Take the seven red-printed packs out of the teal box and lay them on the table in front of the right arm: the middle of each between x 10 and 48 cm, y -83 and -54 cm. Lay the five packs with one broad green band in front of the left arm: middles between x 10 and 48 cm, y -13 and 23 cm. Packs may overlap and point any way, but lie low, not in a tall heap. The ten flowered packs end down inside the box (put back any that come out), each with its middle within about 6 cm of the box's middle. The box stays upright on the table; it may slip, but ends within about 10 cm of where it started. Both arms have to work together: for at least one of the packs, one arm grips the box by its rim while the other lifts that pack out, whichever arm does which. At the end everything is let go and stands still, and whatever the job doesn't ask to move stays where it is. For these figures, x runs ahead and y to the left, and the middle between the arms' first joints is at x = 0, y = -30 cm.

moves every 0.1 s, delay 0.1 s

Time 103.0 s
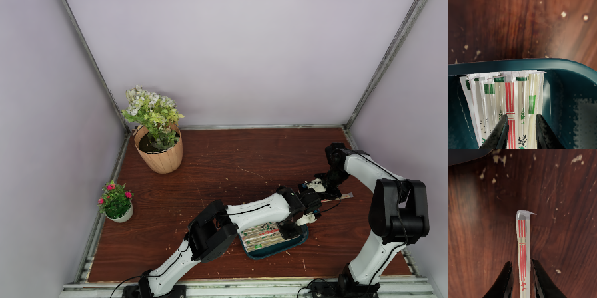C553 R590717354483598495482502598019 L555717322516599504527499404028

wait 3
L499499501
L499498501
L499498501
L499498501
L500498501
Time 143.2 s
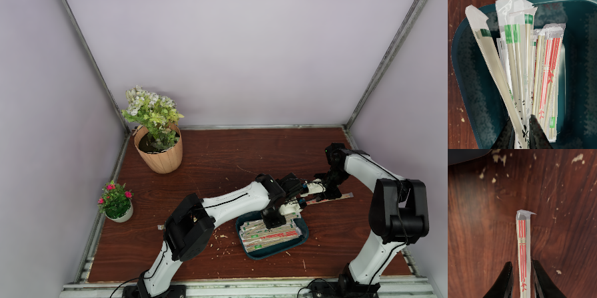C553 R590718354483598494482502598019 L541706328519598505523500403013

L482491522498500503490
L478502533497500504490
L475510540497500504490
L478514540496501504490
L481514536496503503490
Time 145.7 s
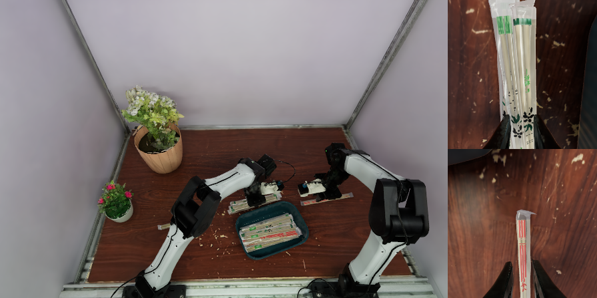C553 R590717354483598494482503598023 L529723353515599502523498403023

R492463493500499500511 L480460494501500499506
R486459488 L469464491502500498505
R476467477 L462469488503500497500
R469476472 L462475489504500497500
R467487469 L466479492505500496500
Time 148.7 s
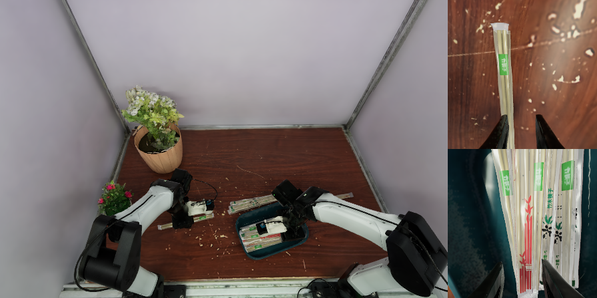C553 R550717317484598493481504598038 L465717329516599500524496403028

R497505502 L500493502503500499500
R497503502 L501492502503500499500
R498503502 L501492502503500499500
R498503501 L501492502503500499500
R498503501 L501492502503500499500
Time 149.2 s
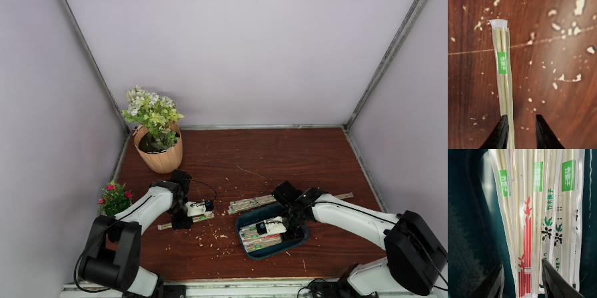C553 R549718317483598494481503598038 L465717329516599500524496403028

R499503500 L501492502503500499500
R499502500 L500494501
L500497501
hold
hold
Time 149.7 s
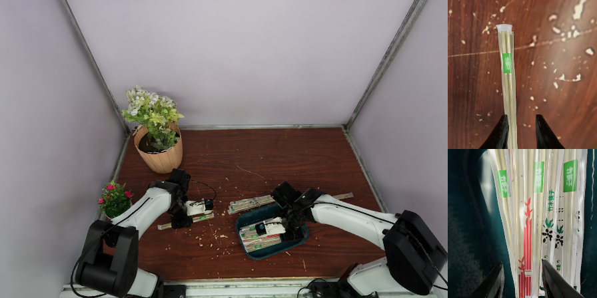C553 R549719317484598494481502598038 L465715329517599503523499403028

hold
R500500500500499500509
R500500500500499500509
R501500500500499500505
hold
hold
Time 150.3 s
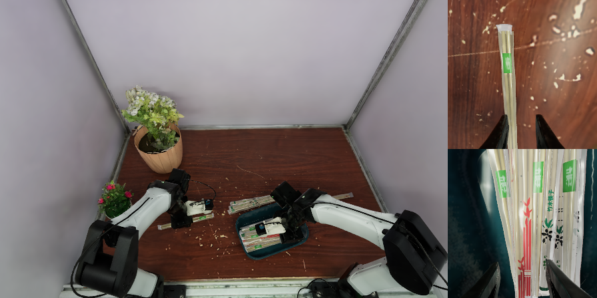C553 R549719317484599494481502598046 L465715329517599503524499403028

hold
R500502500500500500494
R500505500500500500494
R500507500
R500509501
R499508501
R499508502
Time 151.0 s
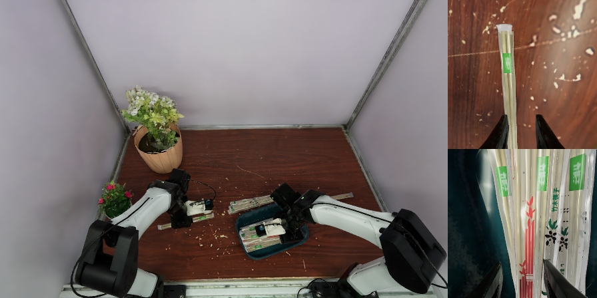C553 R549721317484599494481503598041 L465715329517599503524499403028

R499505502
R499503502
hold
hold
hold
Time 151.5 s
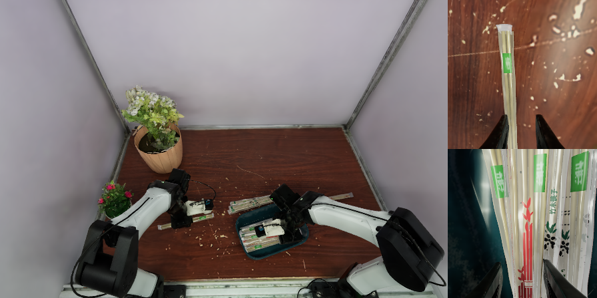C553 R549722317484599494481502598041 L465715329517599503524499403028

hold
hold
hold
hold
hold
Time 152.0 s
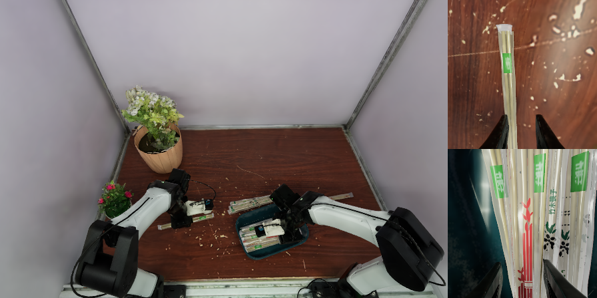C553 R549723317484599494481502598041 L465715329517599503524499403028

hold
hold
hold
R500500500500500500460
R500499500500500500460
R500500499500500500482
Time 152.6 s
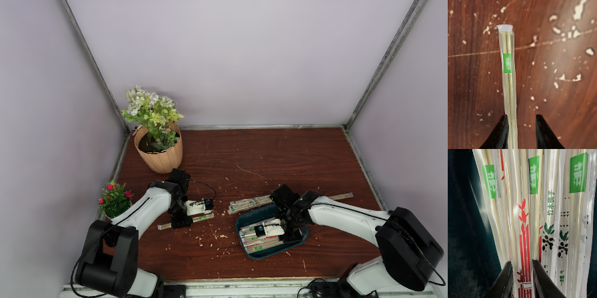C553 R549723318483598495480502598018 L465715330517599503524499403028

R501500500500500500483
R501500500500500500483
R501500500500500500483
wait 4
R500486499
R500473499
R500460500
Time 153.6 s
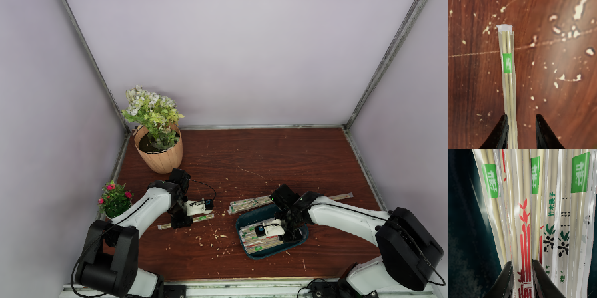C553 R549722317484599494480503598018 L465715329517599503524499403028

R497450504
R498448503
R501451499
R515466503
R528480510
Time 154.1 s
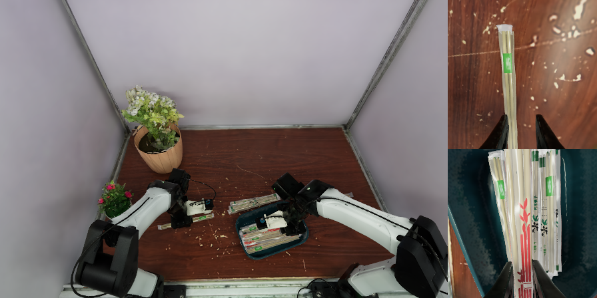C553 R548707319483598495480501598018 L465715329517599503524499403028

R539490515
R539493517
R536493517501496502490 L507487499
R534493517501495502490 L513474498
R534493518501495503490 L523467496
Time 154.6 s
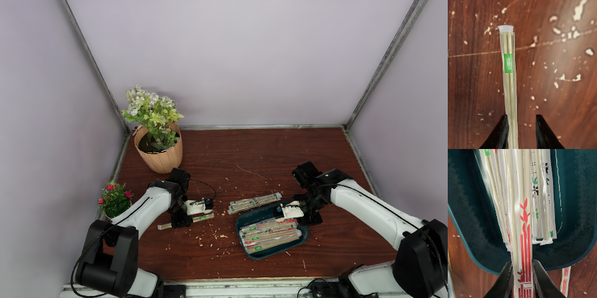C553 R564705326485599494485504599018 L465713330517598504523500403028

R533493519501495503490 L530467491
R532494521501495503490 L535477486
R531495521501494503490 L536485485498497501500
R532495521501494503490 L537493487498497502500
R532495521501495502490 L538498490499496502500
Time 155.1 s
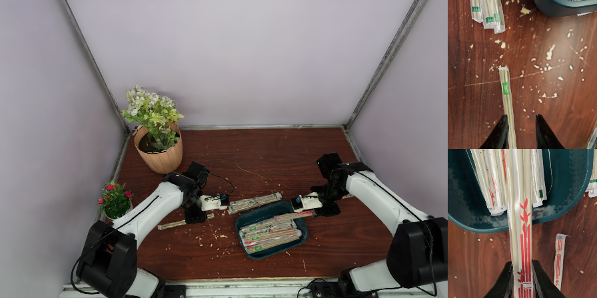C553 R580706334485599495485503599018 L480703329519598503519500402028

R533495521501495502490 L538502492499495503500
R533495521500495502490 L539502494500495503500
R534498520500496502490 L541500497502495502500
R534501520500496502490 L542499498502495501500
R531508518500496502490 L541500498503495501500
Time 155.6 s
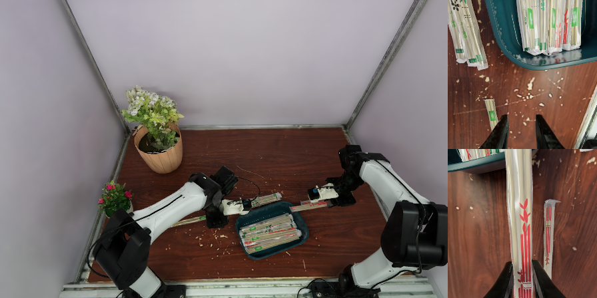C553 R595706343484599495485503599018 L498703325518598500517496402028

R529514518500496502490 L541500498503495501500
R525523517501496502490 L542501498503495501500
R522528517502497501490 L543500497503495501500
R516533516503497501490 L543500498503495501500
R511538513503498500490 L542500497502496501500
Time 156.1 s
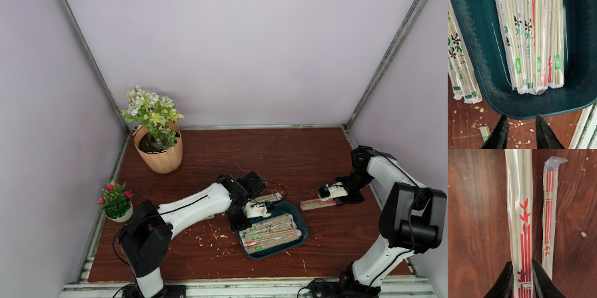C553 R606715348483598493483504598018 L516703323518598500517497402028

R506531508 L541501496502496502500
R503521507 L539502495502496503500
R503508507 L538504494502497503500
R502503506 L537506493501497503500
R501502502 L523506496501497503500
